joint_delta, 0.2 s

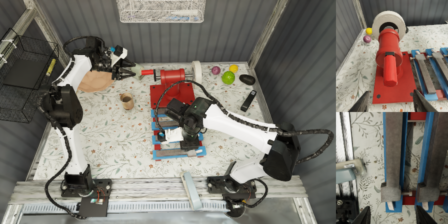R joints 53 79 65 -73 -2 -40, 134 -110 143, -1 9 -100, 100 6 0, 49. L joints -4 122 112 -53 70 67, 460 113 243, 8 -94 -32, -99 -5 -9, 54. Camera -177 -38 863, 54 -1 -84, -2 -100 -1

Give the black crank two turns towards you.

R497492507501489502501 L500500500500500500501
